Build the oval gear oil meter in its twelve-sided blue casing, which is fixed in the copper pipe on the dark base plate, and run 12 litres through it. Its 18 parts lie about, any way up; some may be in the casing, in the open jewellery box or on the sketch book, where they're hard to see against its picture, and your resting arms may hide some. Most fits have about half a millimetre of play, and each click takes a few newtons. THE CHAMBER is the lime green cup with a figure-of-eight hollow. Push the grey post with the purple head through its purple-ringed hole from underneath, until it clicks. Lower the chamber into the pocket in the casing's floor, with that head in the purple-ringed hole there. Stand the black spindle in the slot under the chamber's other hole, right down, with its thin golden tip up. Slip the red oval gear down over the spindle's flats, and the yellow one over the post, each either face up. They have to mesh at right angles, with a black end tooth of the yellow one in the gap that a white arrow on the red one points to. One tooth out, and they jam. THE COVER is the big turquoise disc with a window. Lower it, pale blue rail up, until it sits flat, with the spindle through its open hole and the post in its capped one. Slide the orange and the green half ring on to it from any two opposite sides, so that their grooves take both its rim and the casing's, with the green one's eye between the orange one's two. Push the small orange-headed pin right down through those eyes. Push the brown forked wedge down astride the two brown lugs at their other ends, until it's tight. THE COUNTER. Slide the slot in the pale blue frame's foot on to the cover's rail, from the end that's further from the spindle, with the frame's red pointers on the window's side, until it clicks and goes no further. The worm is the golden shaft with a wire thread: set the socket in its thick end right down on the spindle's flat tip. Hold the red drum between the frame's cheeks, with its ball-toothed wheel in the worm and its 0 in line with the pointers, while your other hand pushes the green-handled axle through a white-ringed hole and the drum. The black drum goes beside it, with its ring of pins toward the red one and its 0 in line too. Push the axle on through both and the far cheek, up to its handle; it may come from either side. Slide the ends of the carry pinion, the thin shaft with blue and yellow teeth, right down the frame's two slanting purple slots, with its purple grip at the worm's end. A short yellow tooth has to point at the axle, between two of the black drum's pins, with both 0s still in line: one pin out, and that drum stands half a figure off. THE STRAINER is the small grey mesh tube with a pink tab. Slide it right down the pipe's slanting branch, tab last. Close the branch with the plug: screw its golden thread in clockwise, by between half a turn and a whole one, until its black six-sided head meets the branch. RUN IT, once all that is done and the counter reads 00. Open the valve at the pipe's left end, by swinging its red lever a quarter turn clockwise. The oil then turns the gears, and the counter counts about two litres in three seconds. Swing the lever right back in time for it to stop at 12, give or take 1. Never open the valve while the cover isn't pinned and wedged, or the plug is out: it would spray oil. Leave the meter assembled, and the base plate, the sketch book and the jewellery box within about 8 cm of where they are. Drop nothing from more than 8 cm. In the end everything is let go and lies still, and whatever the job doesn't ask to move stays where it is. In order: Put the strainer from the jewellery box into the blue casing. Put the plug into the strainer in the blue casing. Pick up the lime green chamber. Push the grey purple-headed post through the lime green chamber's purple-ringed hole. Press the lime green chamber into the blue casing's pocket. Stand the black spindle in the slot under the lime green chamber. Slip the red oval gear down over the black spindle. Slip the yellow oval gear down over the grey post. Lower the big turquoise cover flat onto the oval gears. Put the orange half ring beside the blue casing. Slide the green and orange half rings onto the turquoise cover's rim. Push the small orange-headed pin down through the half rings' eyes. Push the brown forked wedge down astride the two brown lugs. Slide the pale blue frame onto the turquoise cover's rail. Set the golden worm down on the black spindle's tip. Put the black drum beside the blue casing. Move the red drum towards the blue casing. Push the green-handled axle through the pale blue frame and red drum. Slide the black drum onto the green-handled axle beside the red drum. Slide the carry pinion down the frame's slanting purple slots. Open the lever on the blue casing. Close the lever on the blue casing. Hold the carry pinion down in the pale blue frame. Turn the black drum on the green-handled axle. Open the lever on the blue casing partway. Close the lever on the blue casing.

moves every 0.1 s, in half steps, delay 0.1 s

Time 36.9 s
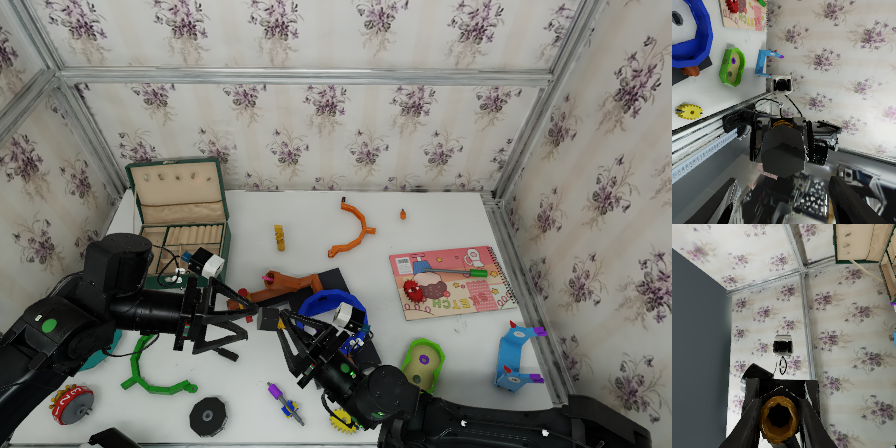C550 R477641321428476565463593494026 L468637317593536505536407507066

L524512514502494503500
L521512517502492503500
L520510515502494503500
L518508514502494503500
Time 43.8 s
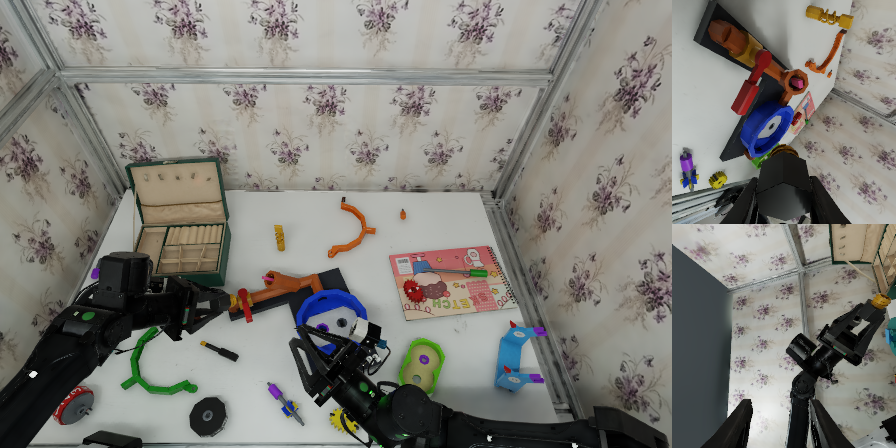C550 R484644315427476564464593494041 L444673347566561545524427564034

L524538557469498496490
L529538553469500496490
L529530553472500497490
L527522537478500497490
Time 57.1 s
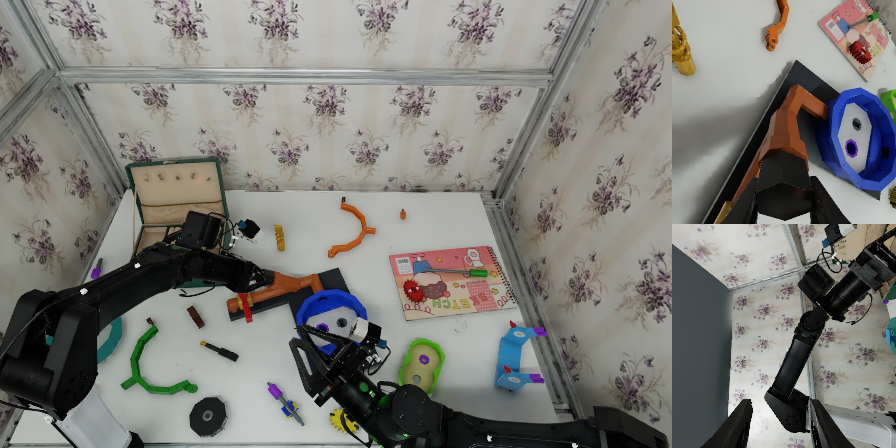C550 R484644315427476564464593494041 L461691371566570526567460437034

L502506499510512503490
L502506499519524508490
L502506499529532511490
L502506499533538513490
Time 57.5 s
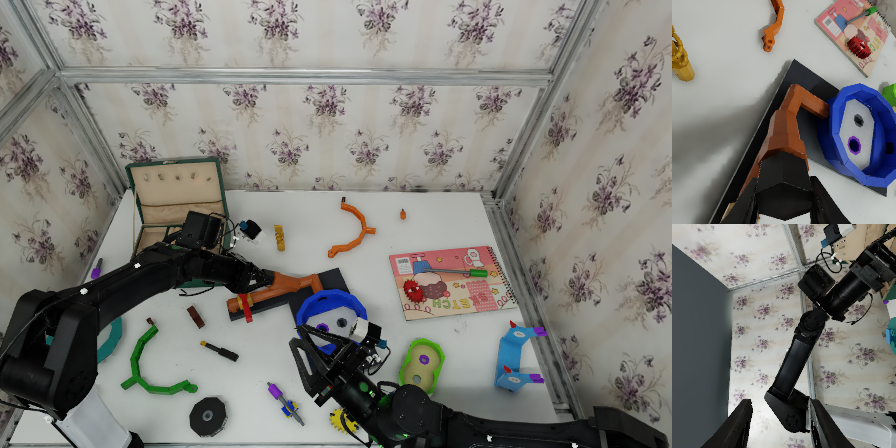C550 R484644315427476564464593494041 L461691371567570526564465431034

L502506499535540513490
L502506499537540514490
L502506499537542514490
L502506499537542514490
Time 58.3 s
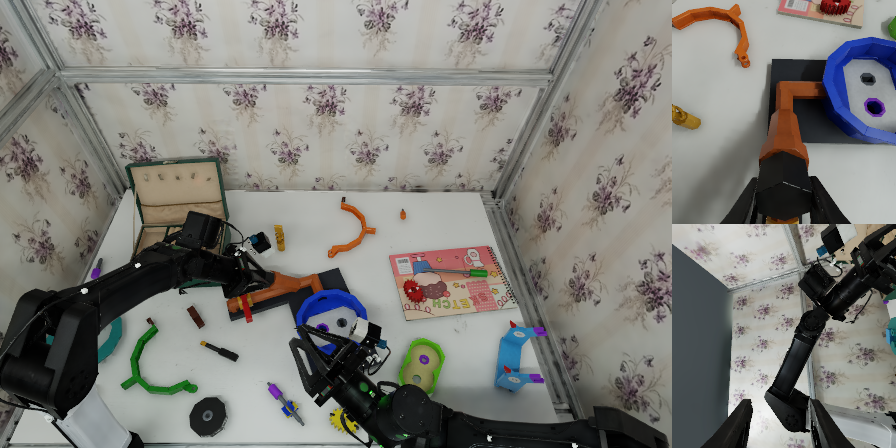C550 R484644315427476564464593494041 L461692371567570525534502406034

L502506499535542513490
L502506499535542513490
L502506499534540514490
L502506499534540514490
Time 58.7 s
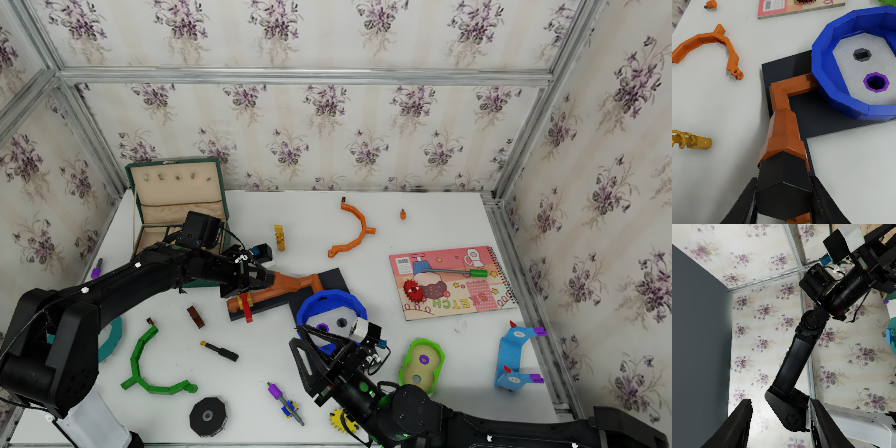C550 R484644315427476564464593494041 L461692371568569525514521403034

L502506499534540514490
L502506499535540516490
L502506499535542516490
L502506499534542514490
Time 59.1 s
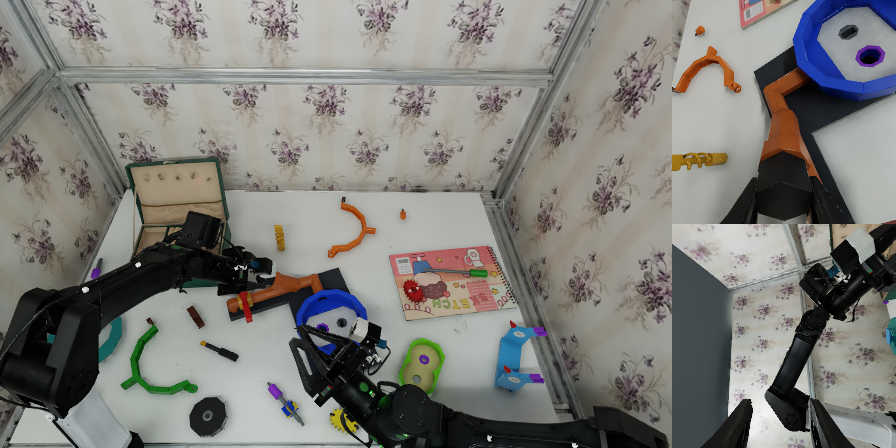C550 R484644315427476564464593494041 L461692371568569525493539408034

L503506498534542514490
L503506498534540514490
L503506498532540515490
L503506498532540515490
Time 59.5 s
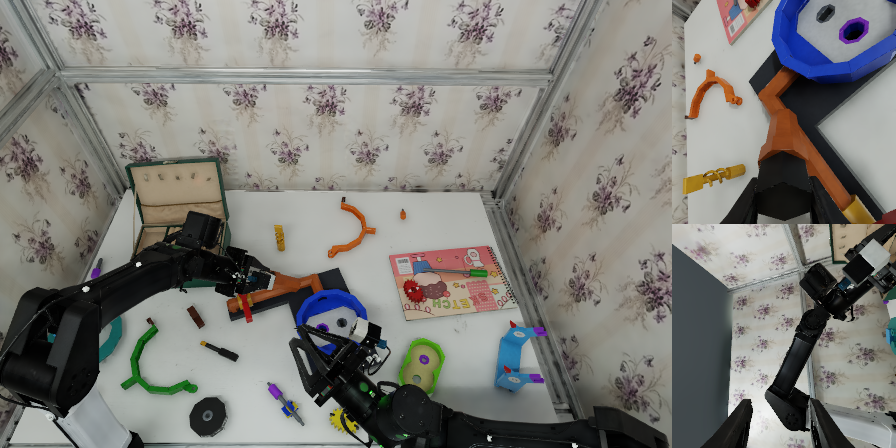C550 R484644315427476564464593494041 L461692372568569524473554421034

L503506498528536513490
L503506498523530513490
L503506498515520509490
L503506498507512505490
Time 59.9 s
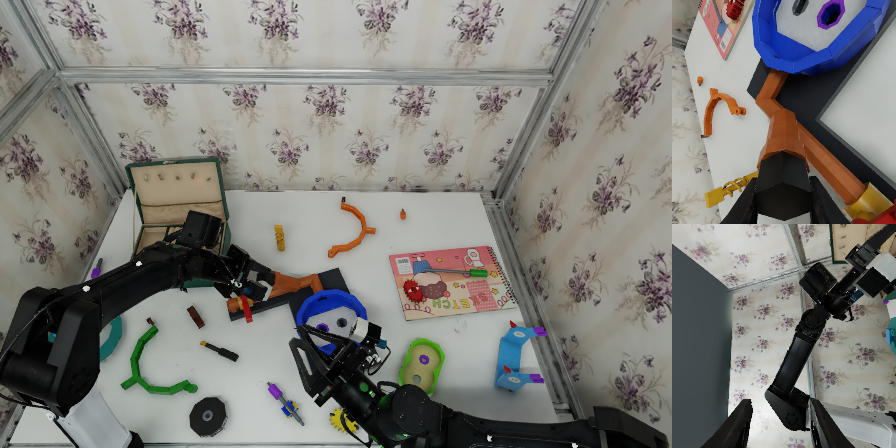C550 R484644315427476564464593494041 L461692371568570524458563435034

L503506498501506504490
L503506498
L502506499
L503506498
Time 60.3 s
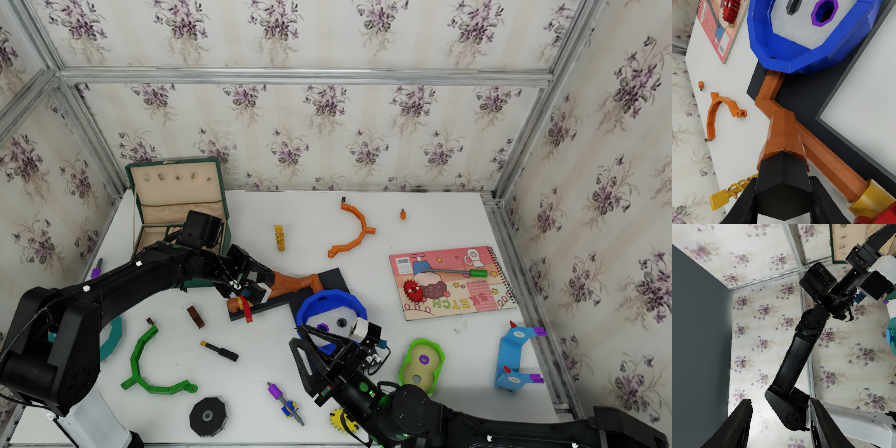C550 R484644315427476564464593494041 L461692371568570524455565438034

L503506498
L503506498
L500502500
L498498504498500501490
L498498504498500501517
L498498504498500501517
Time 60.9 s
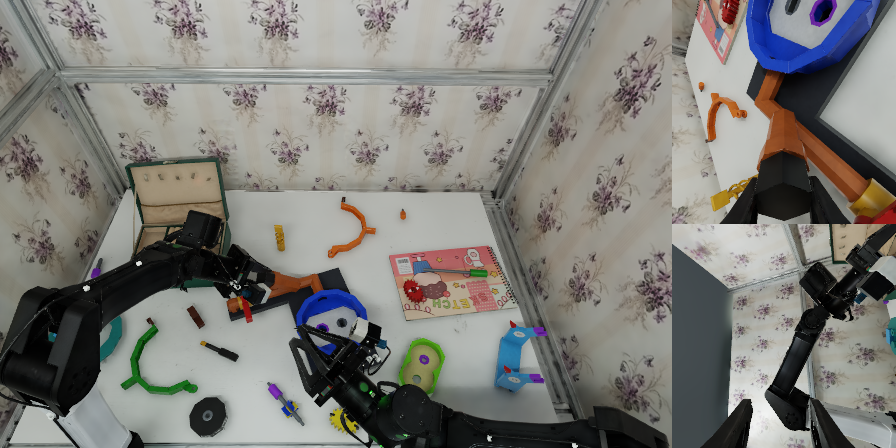C550 R484644315427476564464593494041 L461692371568570524454565439034

L498498504498500501516
L500490503
L500482503
L500482503
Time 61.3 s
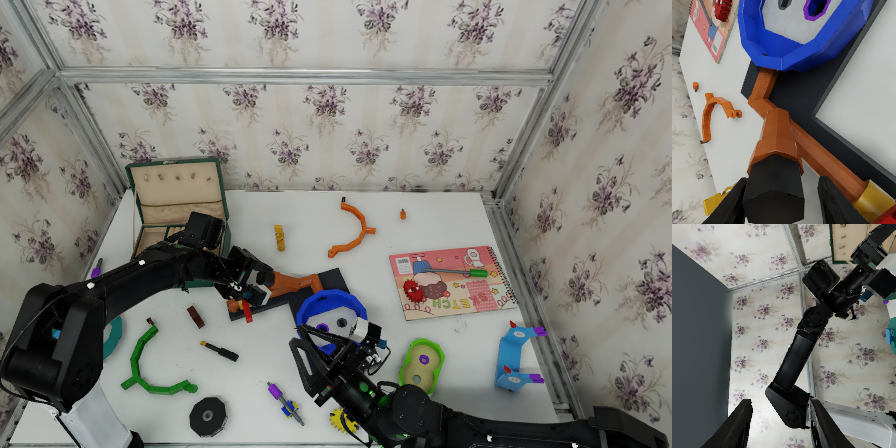C550 R484644315427476564464593494041 L461694372567571523453564439050

L500482503
L500484500
L499488498
L500490497
L500490497
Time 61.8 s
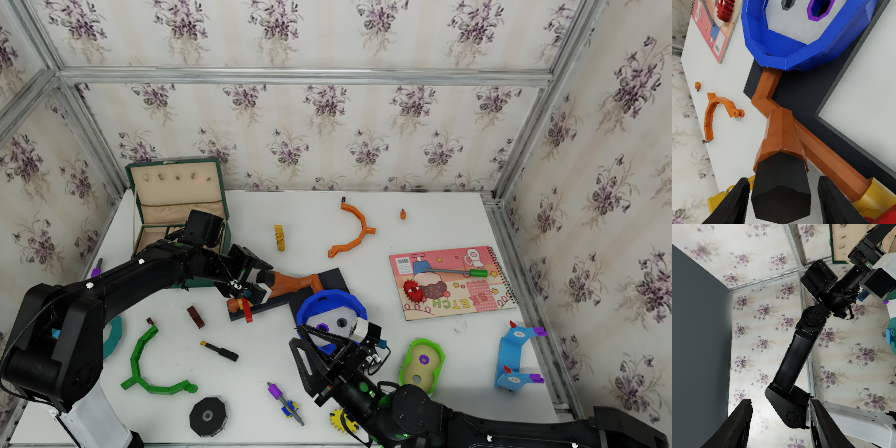C550 R484644315427476564464593494041 L461693372567571523453564439050

L502490499
L502492499
L500492500
L502492499
L502492499
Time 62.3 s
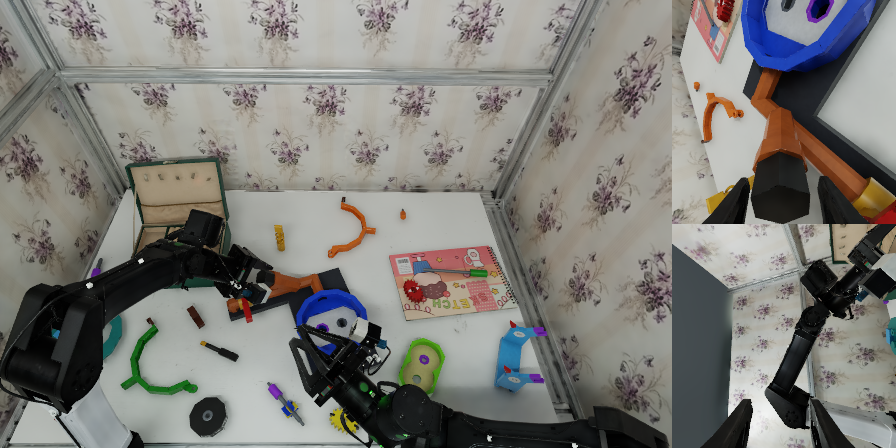C550 R484644315427476564464593494041 L461693372567571522453563438050

L502494499
hold
hold
hold
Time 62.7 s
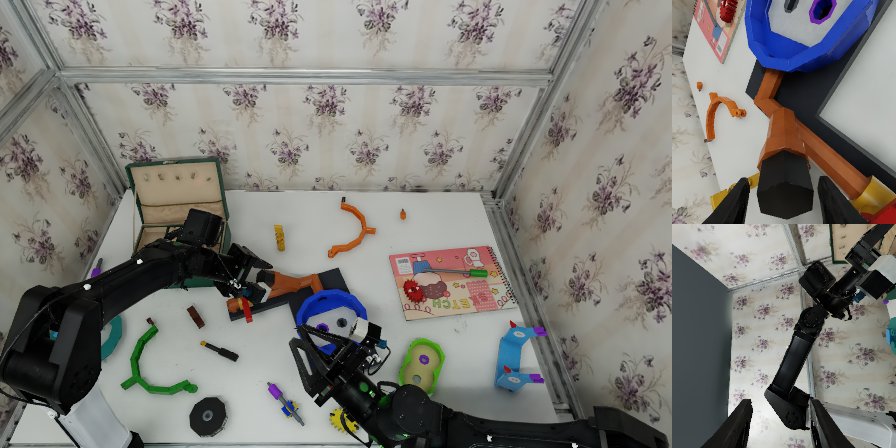C550 R484644315427476564464593494041 L461692372567571523454564439050

L502502499471472489500
L502502499444444480500
L500502500422422472500
L500502500411412468500
L500502500406406467500
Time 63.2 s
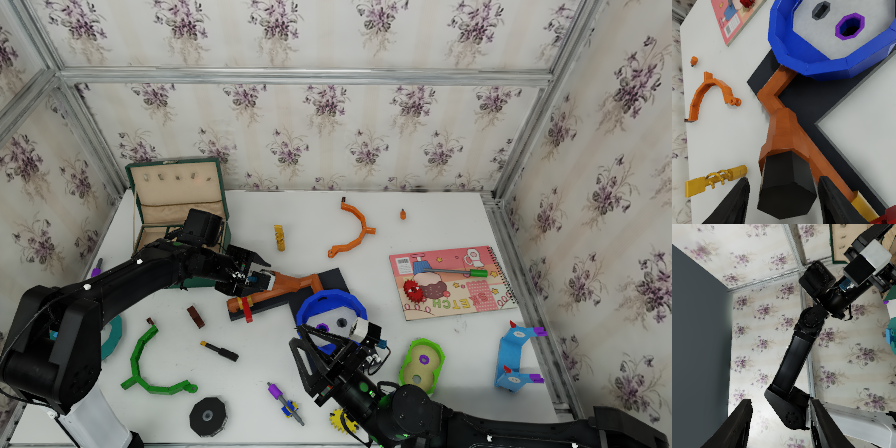C550 R484644315427476564464593494041 L461692372567571523477549416050

L502502499402402465500
L502502499402402465500
L501500502402400465500
L501500502402400465500
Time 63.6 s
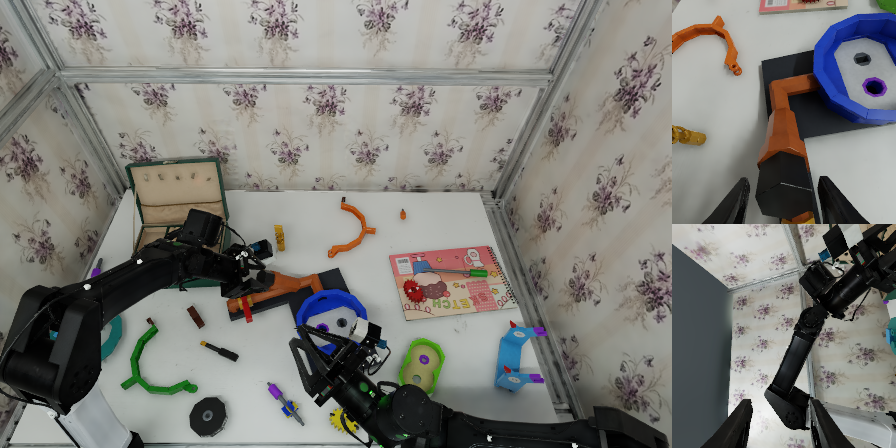C550 R484644315427476564464593494041 L461692372567571523526506404050

L501500502402400465500
L501500504403400464500
L501498504403400464500
L501500504432428475500
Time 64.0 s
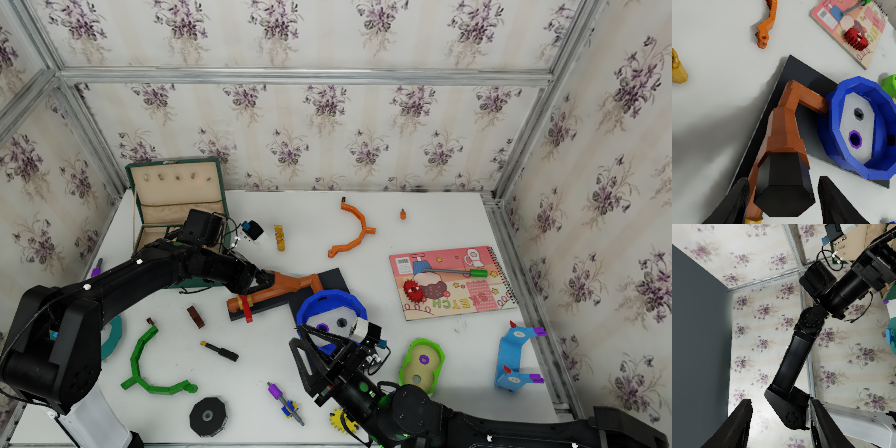C550 R484644315427476564464593494041 L461692371567571522565459436050

L501500504458456485500
L499500506481478492500
L499500506492488496500
L499500506
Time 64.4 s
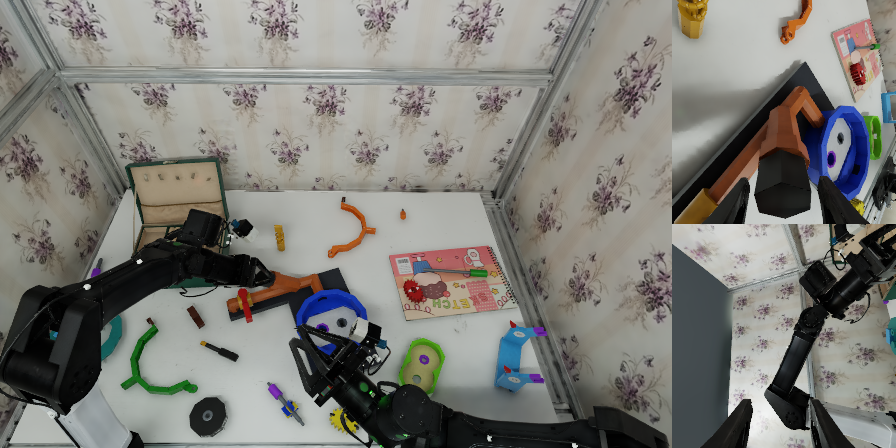C550 R484644315427476564464593494041 L461692371568570522573441465050

L501500504
L499500506
L499500506
L499500506
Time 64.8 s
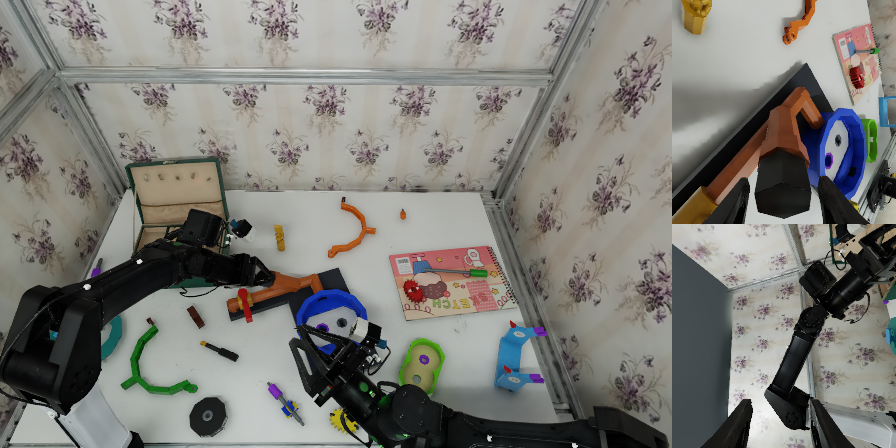C550 R484644315427476564464593494041 L461692371568570522573440467050

L498502504
L500502503
hold
hold
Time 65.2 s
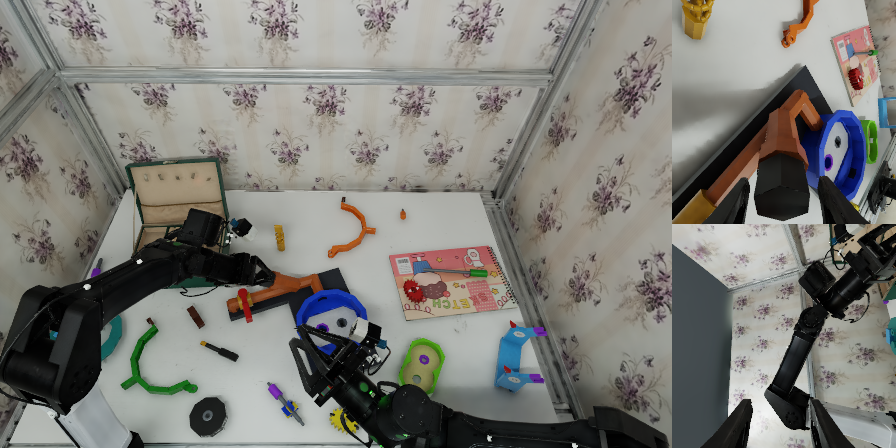C550 R484644315427476564464593494041 L461691372568570523573440467050

L497504500
L497504500
L497504500
L497504500
L499504498
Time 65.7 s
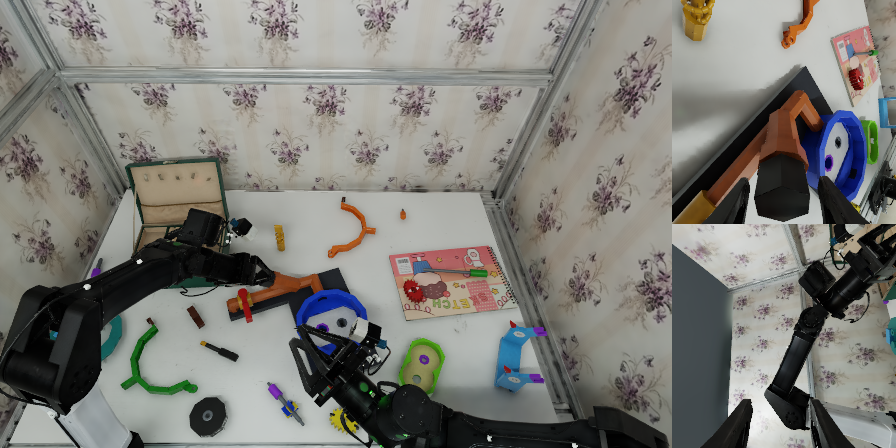C550 R484644315427476564464593494041 L461691372568570523573440466050

hold
hold
hold
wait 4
L499502498498500501482
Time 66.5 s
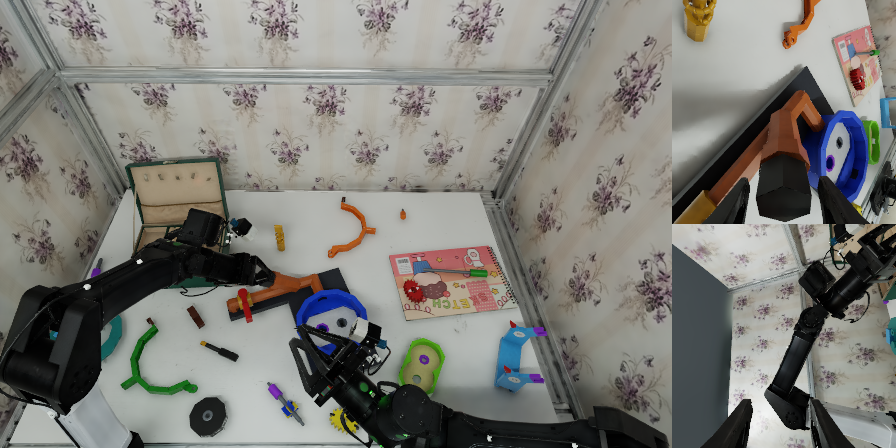C550 R484644315427476564464593494041 L461692372567570524573441466050

L499502498500500500482
L500500500500502500491
hold
hold
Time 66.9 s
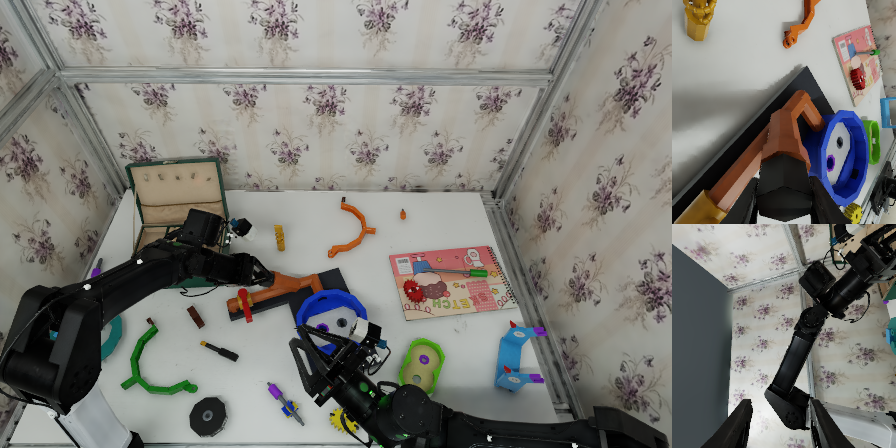C550 R484644315427476564464593494041 L461692372567570524573441466034

hold
L502500499498500501466
L502500499498500501466
L499502498498500501467
L499502498498500501467
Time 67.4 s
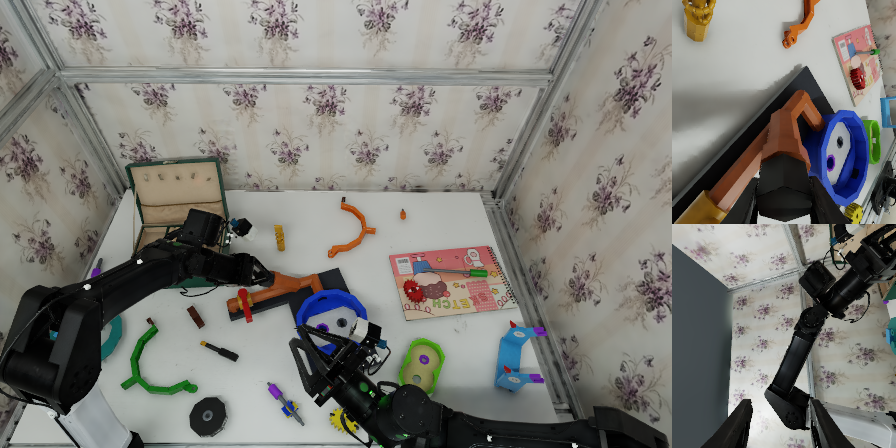C550 R484644315427476564464593494041 L461692372567570524573441466034

L500500500498500501467
hold
hold
hold
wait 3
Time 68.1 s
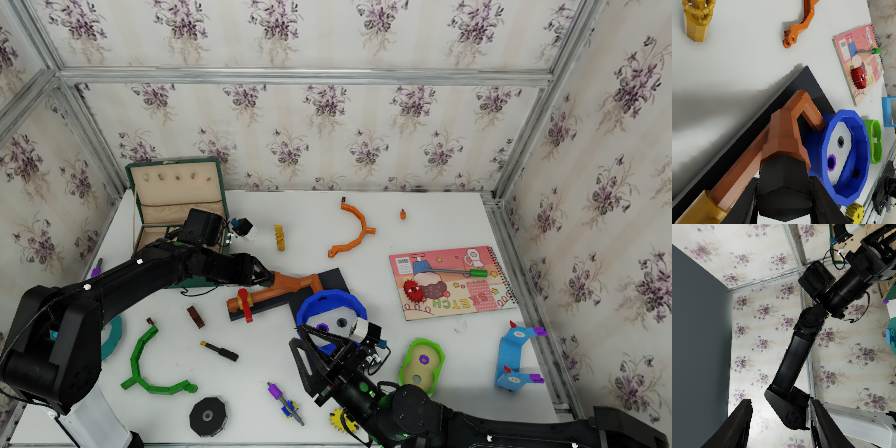C550 R484644315427476564464593494041 L461692372567571524574442465034

hold
hold
L505504496502504499490
L508510494503508500490
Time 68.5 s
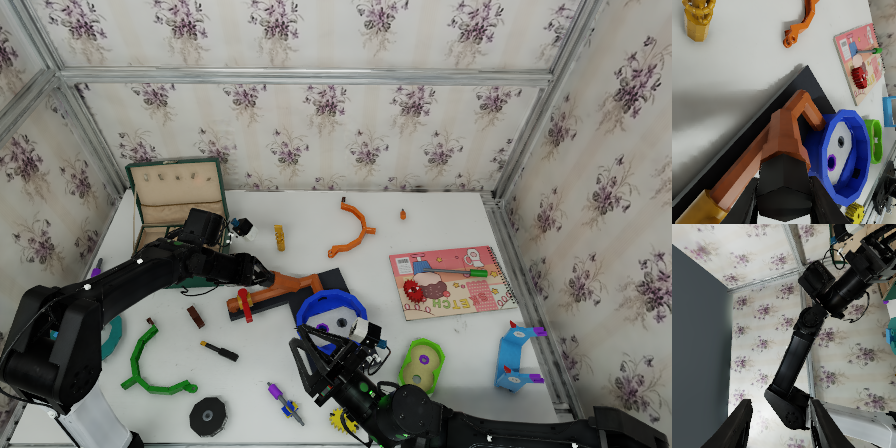C550 R484644315427476564464593494041 L461692372567571523574442465034

L505510493507514502490
L503510495511518504490
L503510495515520506490
L503510495515522506490
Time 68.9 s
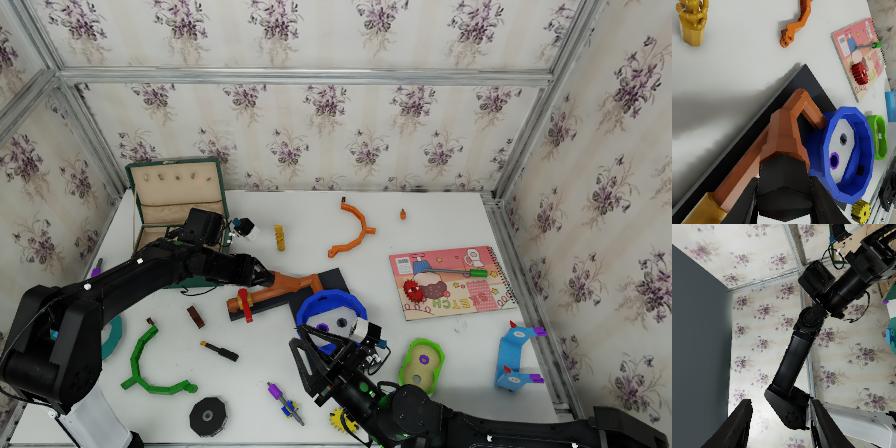C550 R484644315427476564464593494041 L461692372567571523573445459034

L503510495517522505490
L503510495518522506490
L503510495518524506490
L503510495522528508490
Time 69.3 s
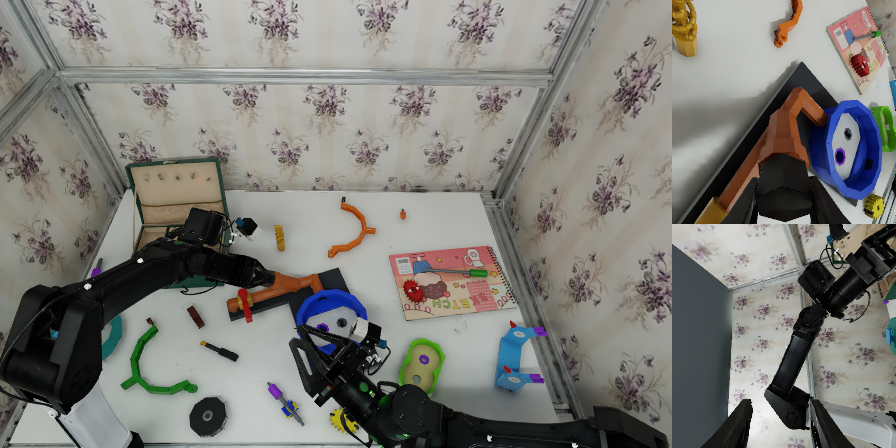C550 R484644315427476564464593494041 L461692372567571523571449451034

L500500500500500500490
L500500500500500500490
hold
hold
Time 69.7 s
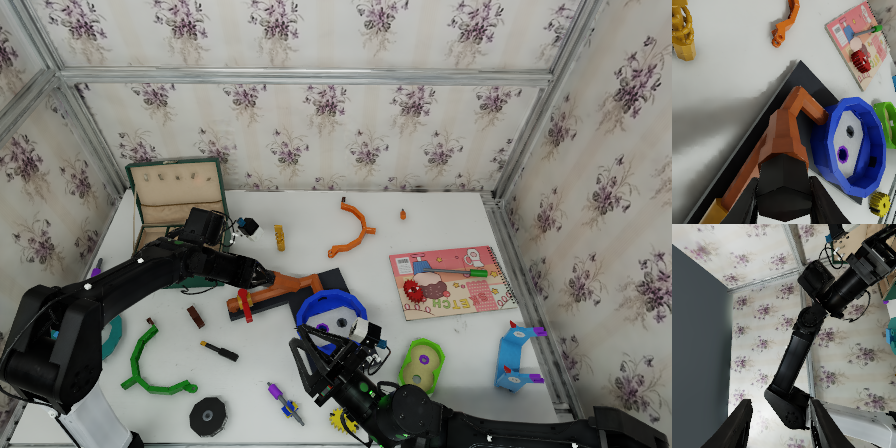C550 R484644315427476564464593494041 L461692372566571523570451448034

R511482501495498491500
R522464503492496483500
R539442508487494474500 L500500500500500500515
R545444513483492462500 L501500502500500500515
R527490512480492455500 L502500499500500500514
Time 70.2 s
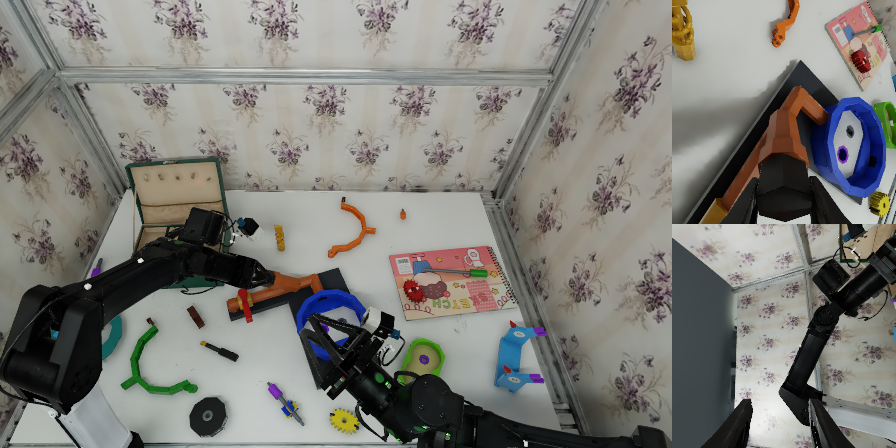C550 R490632315427476564464593494041 L461692371566571523570451449041

R526522507474488444540 L491488502
R530544509469486435540 L480476500
R551538511467486435529 L472466497
R565530505467484439509 L467456493
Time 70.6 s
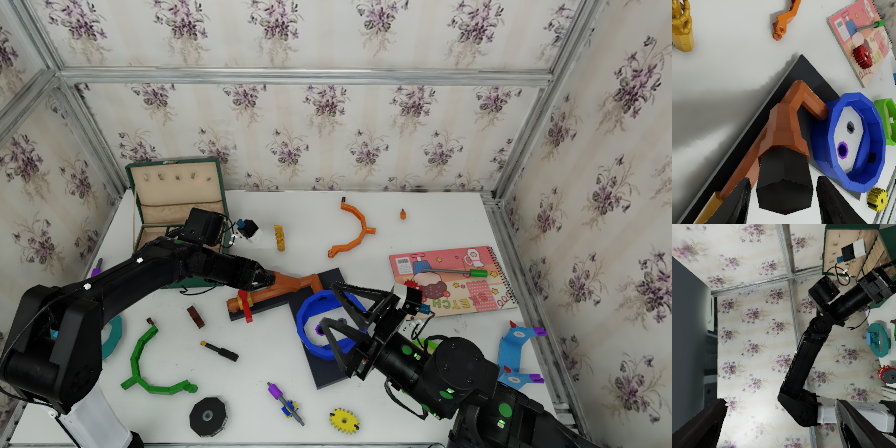C550 R498625319424496565483598486082 L460692370565573521571451450048

R562554495466480438505 L476456496508500497500
R557578491464476434500 L489462496509502495500
R554592488463474437500 L499472498508502497500
R557590486464472442500 L500478500506502495500
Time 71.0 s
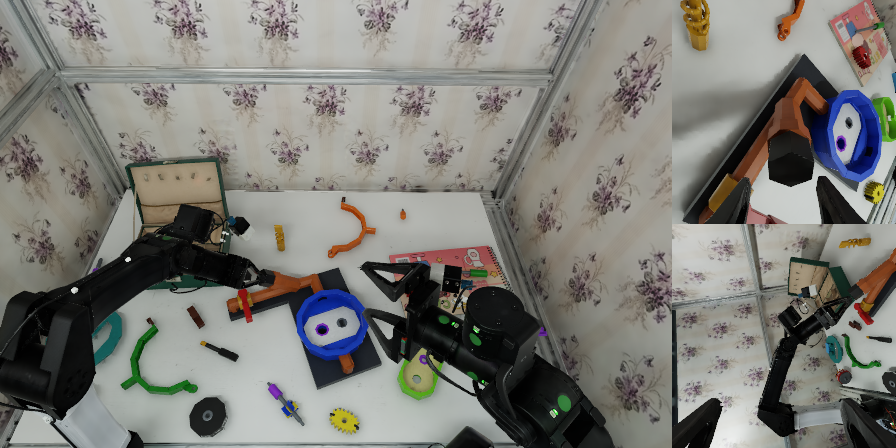C550 R511627324427525564509596474088 L457689370565573522572451450048

R534568476474474460500 L498478501506502495500
R533564474477474464500 L500478503508502497500
R536566474480474465500 L500480503508502497500
R540550486484482470500 L500484503506500498500
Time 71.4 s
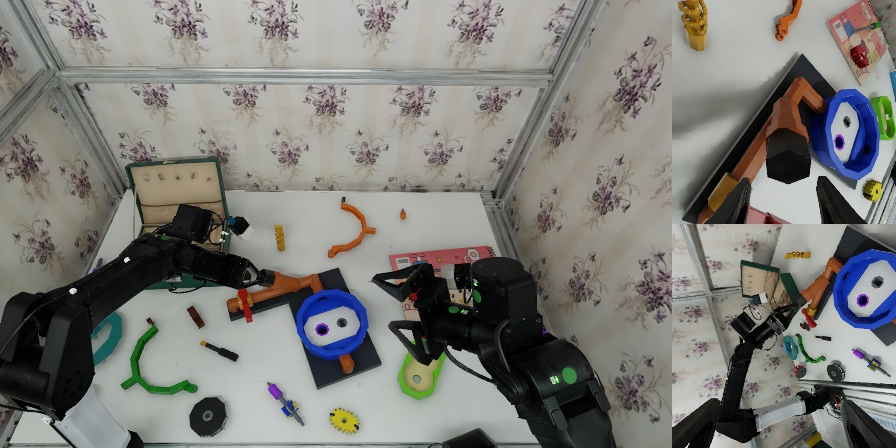C550 R519637324432549554532586462088 L456688370566572522571451449048

R541556491484484467500 L500490503
R543564489484482467500 L500496503
R542558492488486469500
R545562495487486467500
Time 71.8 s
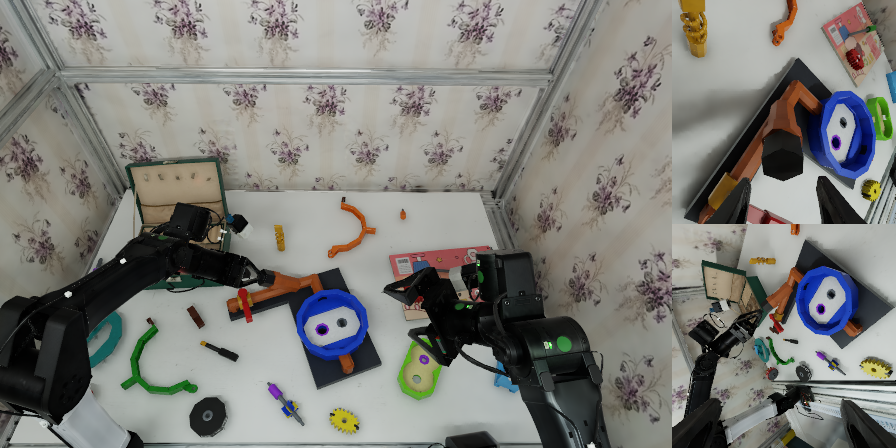C550 R526647325439565546547576456088 L456686370566571523570451448048

R545568495486486465500
R547570499486490465500
R551580501484492464500
R553588499484492460500
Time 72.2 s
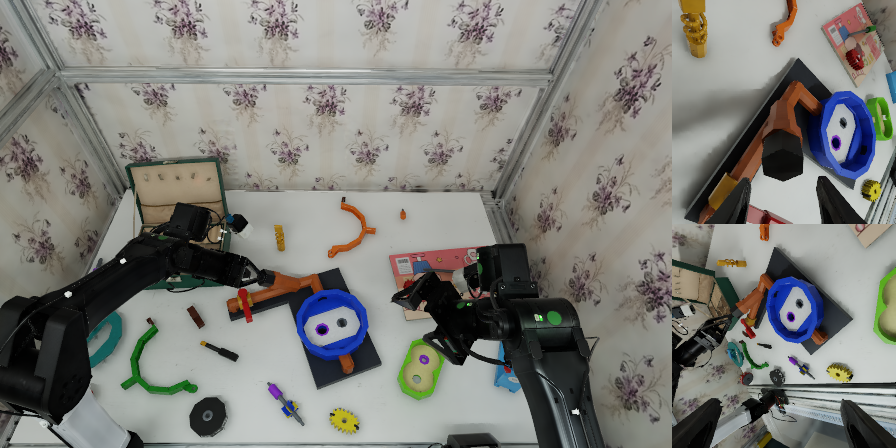C550 R532656327446576538560565454088 L456686370566571523570451448048

R551586501483492462500
R550586502485494461500
R550590502484494460500
R545584503485494461500
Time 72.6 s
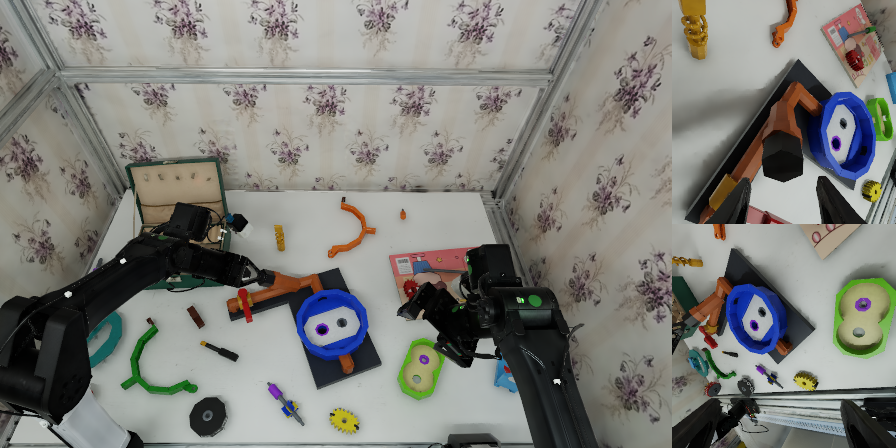C550 R538669327458586529572550452088 L457686370566571523570451448048

R545584508486494460500
R543586509488494459500
R539582508488494461500
R536578507488496461500
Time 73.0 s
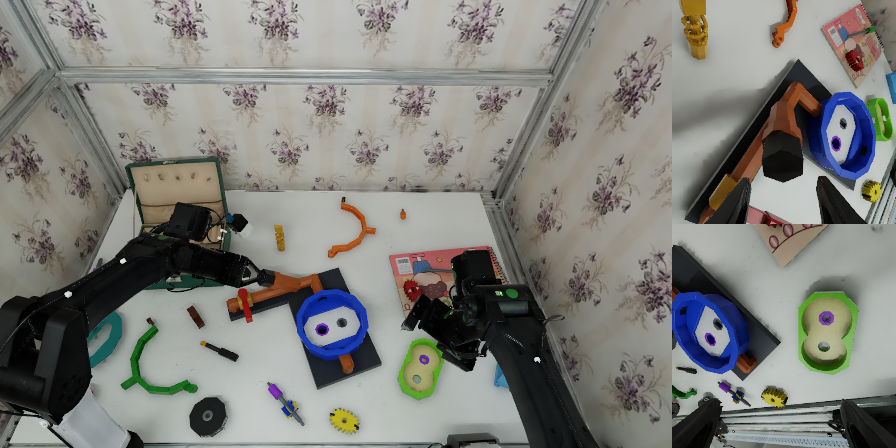C550 R543682328473594520580533451088 L457686370566571523570451448048

R532570508490496465500
R529564508491498466500
R529556505492500471500
R524536504494502477500
